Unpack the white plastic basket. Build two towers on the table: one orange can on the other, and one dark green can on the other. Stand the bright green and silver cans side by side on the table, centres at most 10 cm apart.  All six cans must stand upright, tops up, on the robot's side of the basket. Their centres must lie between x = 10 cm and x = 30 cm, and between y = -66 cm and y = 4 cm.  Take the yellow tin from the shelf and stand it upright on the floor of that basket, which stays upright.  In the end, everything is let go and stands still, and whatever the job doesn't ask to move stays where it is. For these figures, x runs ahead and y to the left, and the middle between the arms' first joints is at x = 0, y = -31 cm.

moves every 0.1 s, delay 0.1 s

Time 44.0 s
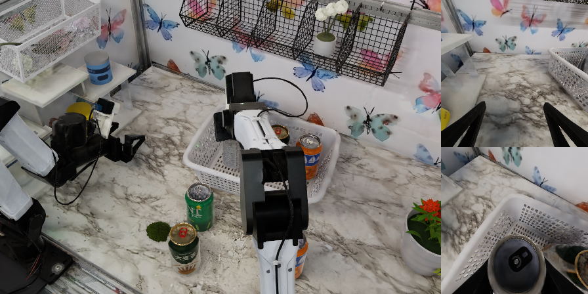C544 R508676450491572569599502511057 L440685456556527579582497443093

R499423508519499502490
R499429508518499502490
R498415495517497502490
R499417495517498502490
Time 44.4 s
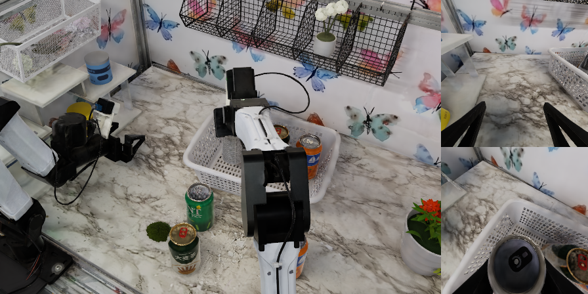C544 R508672449490570571599502512057 L440685456556527579582497443093

R499428496515498501490
R498434487511497501490
R498451477506495501490
R497458465504493501490
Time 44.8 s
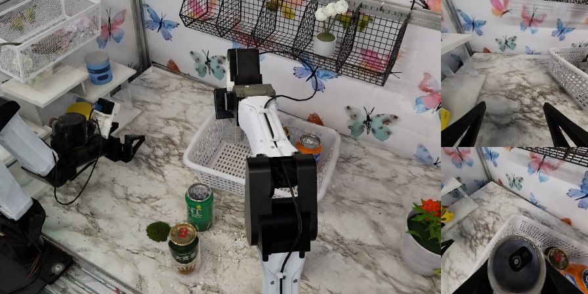C544 R508654446487562577599502515057 L440685456556527579582497443093

R497460458504491501490
R496466454504489501490
R495475454503488500490
R494484454502487500490
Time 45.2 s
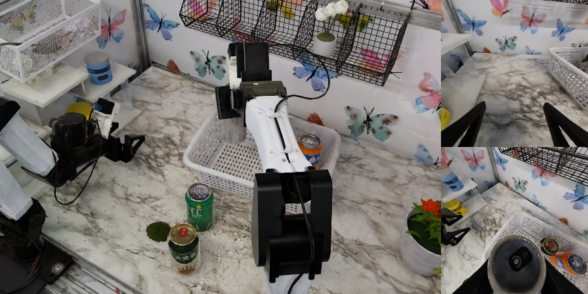C544 R508644434482560577598502522057 L440685456556527579582497443093

R493490454502486500490
R493490454502485501490
R492489454502485501490
R492486455503485501490
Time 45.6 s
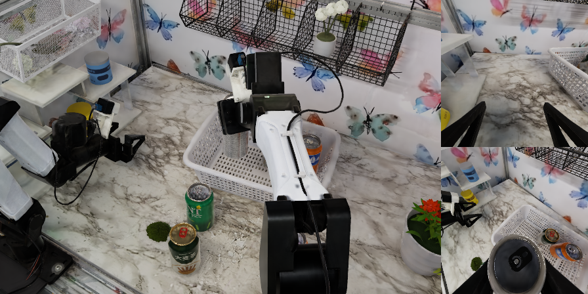C544 R508642420473561574594502533057 L440685456556527579582497443093

R490487454503485501490
R490490453502484501490
R490498452501483502490
R490504452500482502490
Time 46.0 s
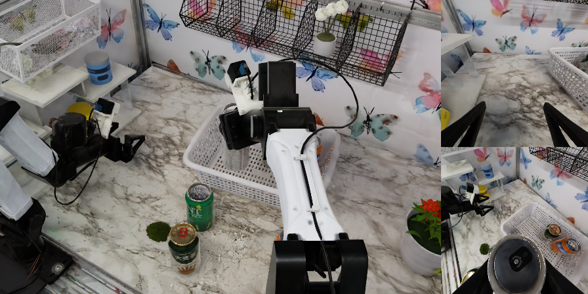C544 R507637404463559572589501545057 L440685456556527579582497443093

R490517456500481502490
R489526461499479502490
R488536471500479502490
R488541479500480502490
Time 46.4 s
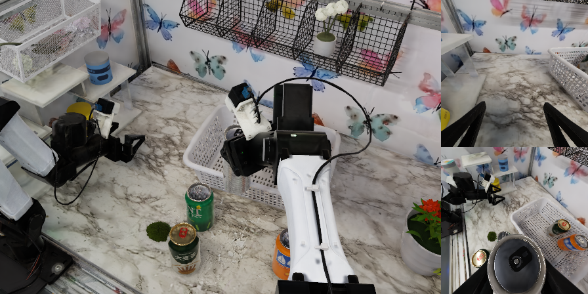C544 R507644392453560564581502558057 L440685456556527579582497443093

R488543488501481502490
R489539495503483503490
R490537500505483503490
R490541502505484504490
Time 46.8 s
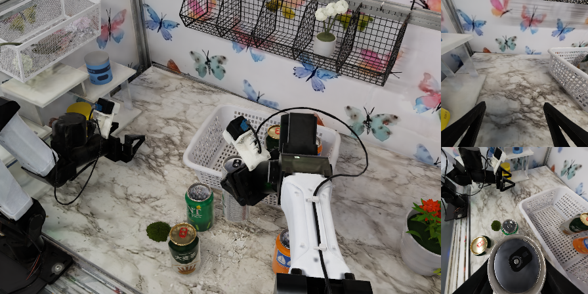C544 R507657388446562557574503567057 L440685456556527579582497443093

R491531502503487504490
R491528501502488504490
R490523501503488504490
R490524499503489505490
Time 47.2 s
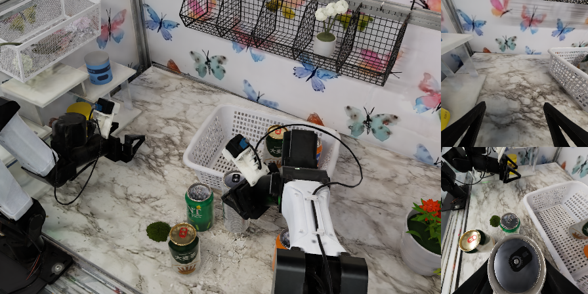C544 R507667388442562553568501574057 L440685456556527579582497443093

R490527496500490505490
R491524496499491505490
R491516497500492505490
R491514496500492506490
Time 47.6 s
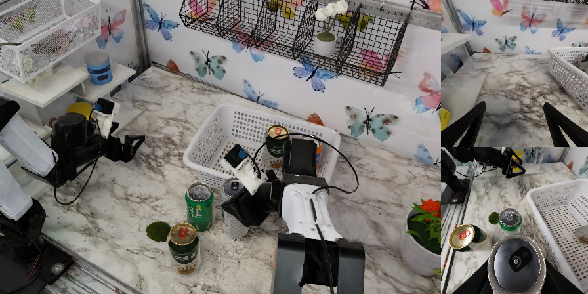C544 R506673389439561551563499577057 L440685456556527579582497443093

R491514495499493506490
R491516494498493506490
R491517493497493506490
R491517493497494506490
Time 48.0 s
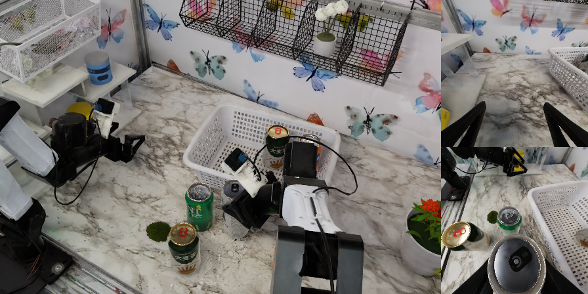C544 R507676390438560550561497579057 L440685456556527579582497443093

R490516492497494507490
R490513492497494507490
R490510492497495507490
R491508493497495506490
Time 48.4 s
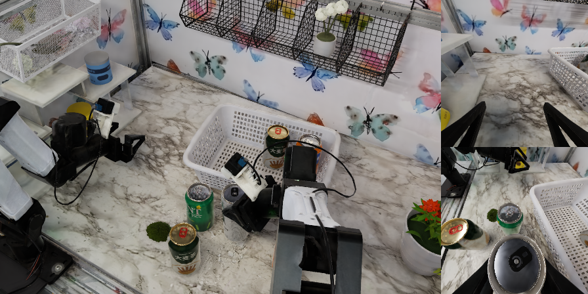C544 R507679390437560549559497580057 L440685456556527579582497443093

R491507493497496506490
R491507492496496507490
R491507492496496507490
R491507492496496506490
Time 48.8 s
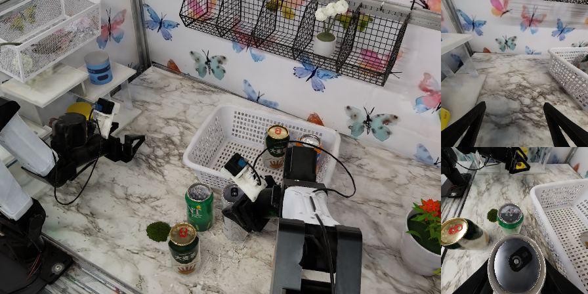C544 R506679389435559547558499581057 L440685456556527579582497443093

R493504494497497504490
R496501496498498503490
R497500497
R498500498
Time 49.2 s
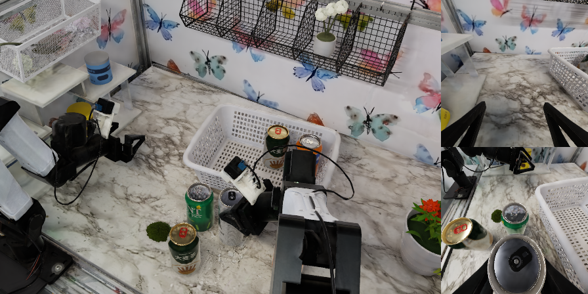C544 R505680388432558545556502583057 L440685456556527579582497443093

R499501498
hold
hold
hold
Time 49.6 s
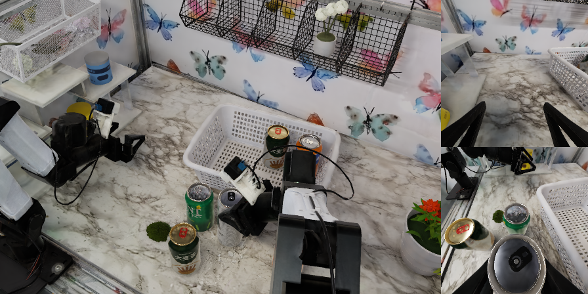C544 R504680388431558544556503583057 L440685456556527579582497443093

hold
hold
hold
R501500501501501499521
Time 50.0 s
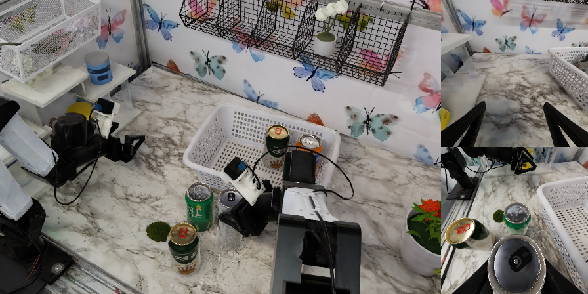C544 R504680387431558544556504583057 L440685456556527579582497443093

R501500501501501500521
R501500501500501499516
R503503499
R503504498498501498500
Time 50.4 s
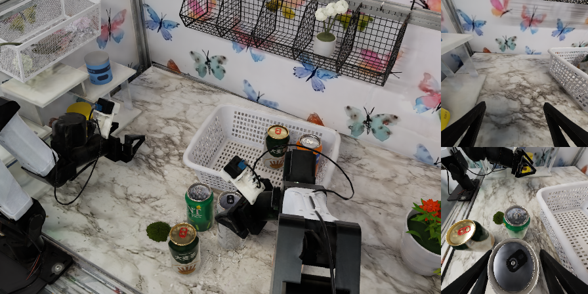C544 R504679388430556545555502583077 L440685456556527579582497443093

R503504499498502498500
R502495499498505498500
R502486499498508498500
R504470500498514499500
R503458501499519499500
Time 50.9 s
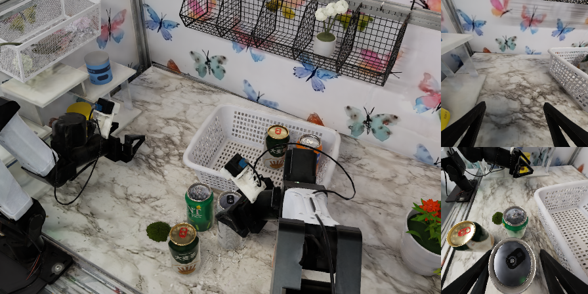C544 R505677388433557547559502581077 L440685456556527579582497443093

R504455505498523499500
R506456511498526500500
R512469520497529500500
R516482525496531500500
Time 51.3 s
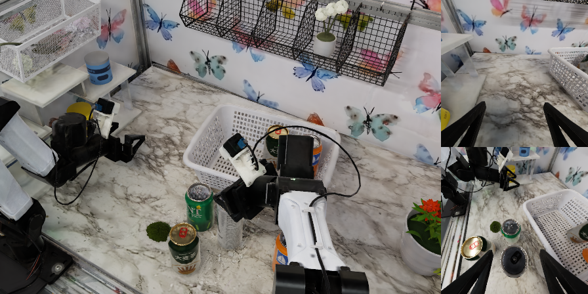C544 R505661389445556562575501567077 L440685456556527579582497443093

R521495532496531500500
R524498538499532500500
R526500544501532499500
R526502546502532499500
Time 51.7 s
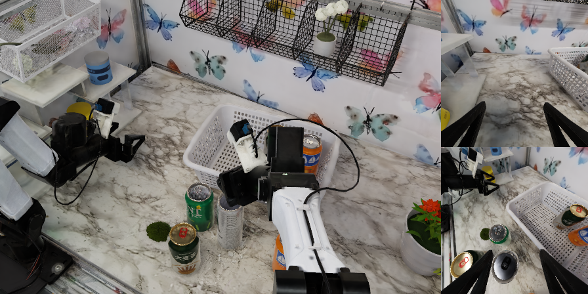C544 R509662395460560569588504547077 L440685456556527579582497443093

R526500547504532499500
R527497547506532499500
R527496547506532499500
R527495547506532498500
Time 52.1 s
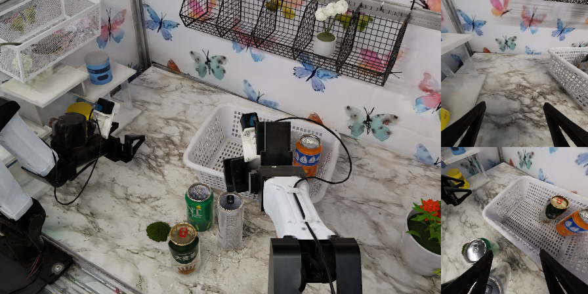C544 R515667408483563576598504519077 L440685456556527579582497443093

R527494546506532498500
R526495545506532498500
R527497543506532498500
R527498542506532498500
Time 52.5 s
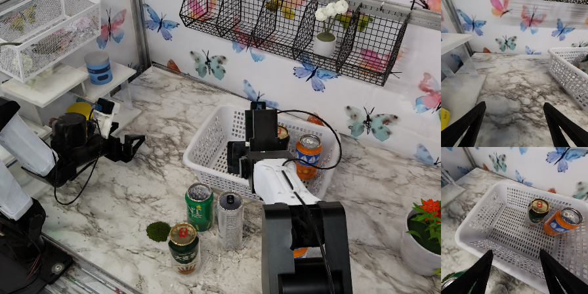C544 R520669419502563578600502496077 L440685456556527579582497443093

R527499540506532498500
R527500539505532498500
R527502536504532498500
R526504532503532498500
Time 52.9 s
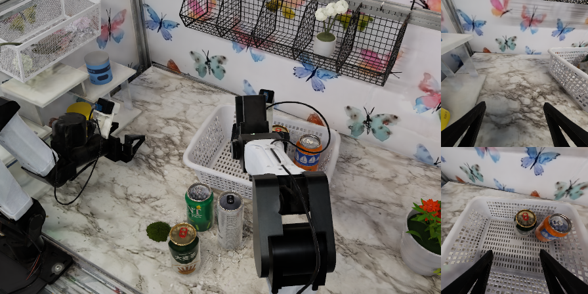C544 R526670431523561576595502469077 L440685456556527579582497443093

R520505520502525497500
R518506515501522497500
R516506512500520497500
R513504512501517497500
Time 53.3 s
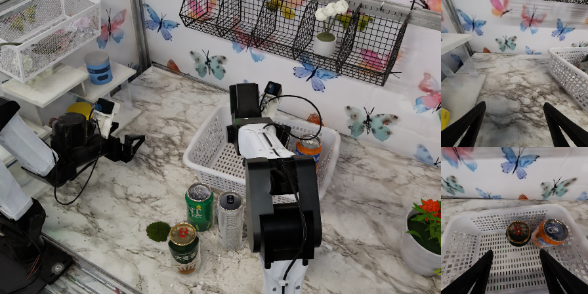C544 R531671439539560570586502450077 L440685456556527579582497443093

R512506510500515497500
R510508507499514497500
R508506507500511497500
R508506506500511497500
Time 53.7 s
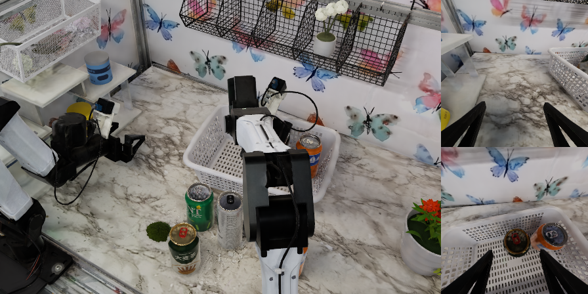C544 R534671444547560565580503440077 L440685456556527579582497443093

R507507505499510496500
R507506507500511496500
R507506507500511496500
R507507506499511496500
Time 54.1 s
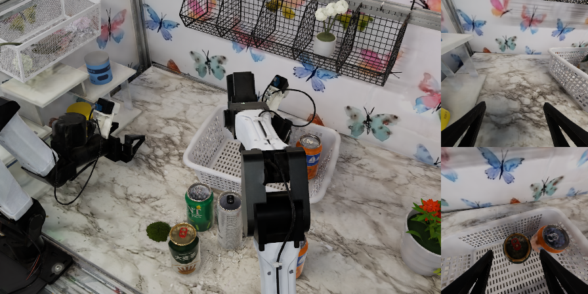C544 R536672446551560562575503434077 L440685456556527579582497443093

R507507505499509496500
R505506502499507496500
R504507499499506496500
R503505499500505496500
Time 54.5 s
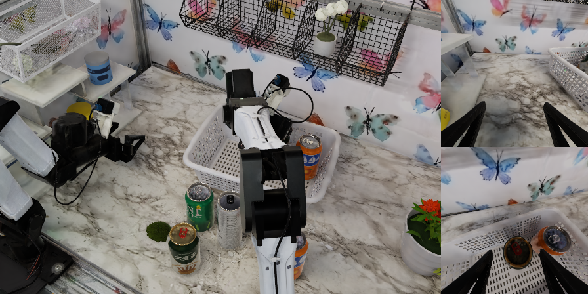C544 R537672447553560559573502432077 L440685456556527579582497443093

R503504501500505496500
R503504501500504496500
R503504501500504496500
R502504500500503496500
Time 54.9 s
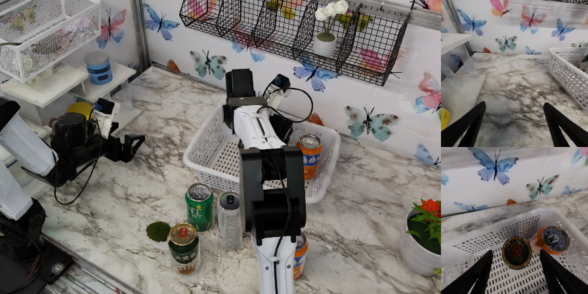C544 R537673447555560558572502430077 L440685456556527579582497443093

R501502501501502497500
hold
R501498501
hold
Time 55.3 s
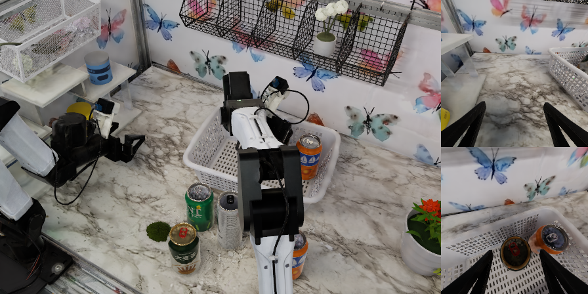C544 R537673447558558557570499429077 L440685456556527579582497443093

hold
hold
hold
R500502499
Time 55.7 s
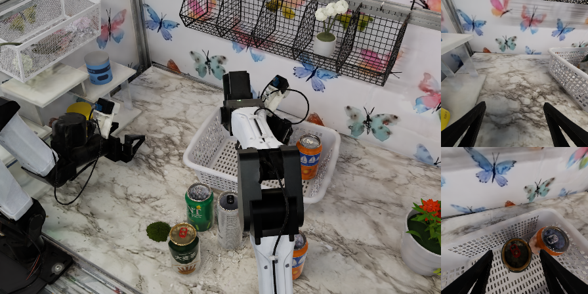C544 R537673448558557557570500429077 L440685456556527579582497443093

R500503498
R500503498
R500502499
hold
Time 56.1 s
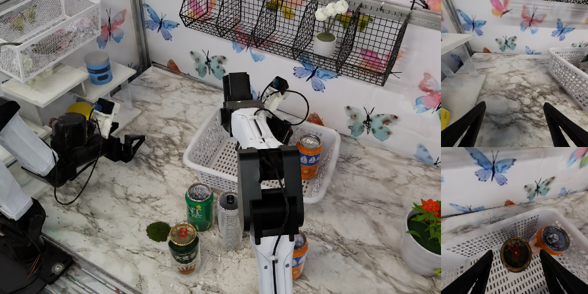C544 R537674447558558557570500429077 L440685456556527579582497443093

R500498500
R500498500
R501508501500498501500
R501518503500497501500
R502530504500495501500
R503534507500493501500
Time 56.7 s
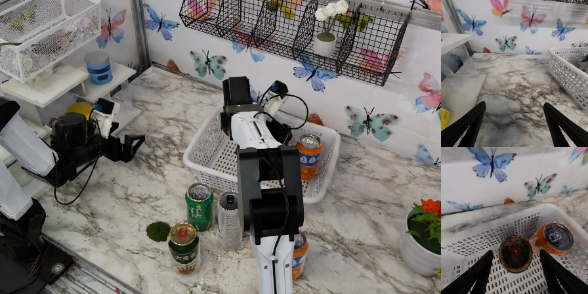C544 R537678447558558557570499429077 L440685456556527579582497443093

R503532509501492501500
R504528511502492501500
R504519510502494500500
R502512508501496500500
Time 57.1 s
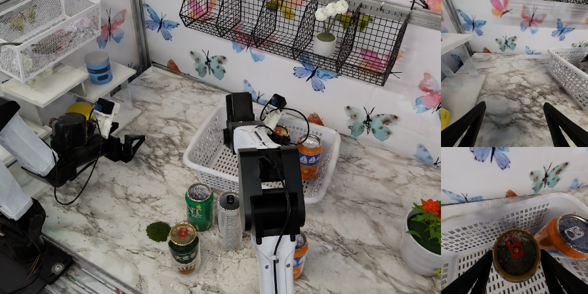C544 R538687448554559560575499433077 L440685456556527579582497443093

R500507507501497500473
R500505505500498501473
R500507504500498501485
R501507504500498501486
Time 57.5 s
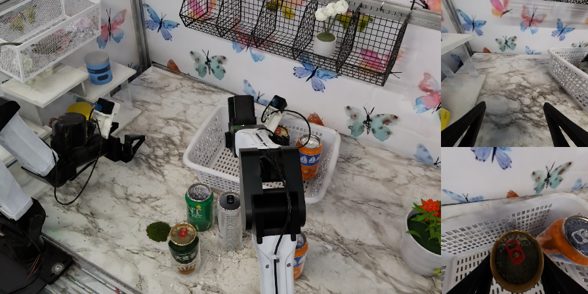C544 R538687448554558561575500434066 L440685456556527579582497443093

R499507504500498501486
R500497505
R500487506
R497468503499499501490
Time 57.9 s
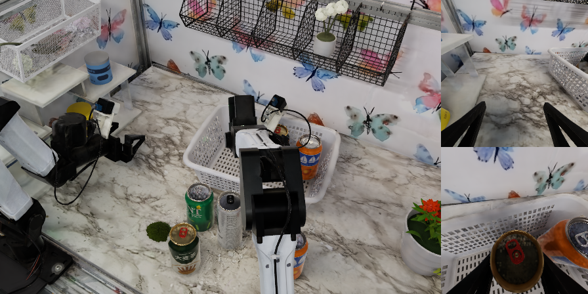C544 R538687450553558562576500435066 L440685456556527579582497443093

R494450498499498500490
R491429490501497500490
R491409486504498499490
R493410489508499499490
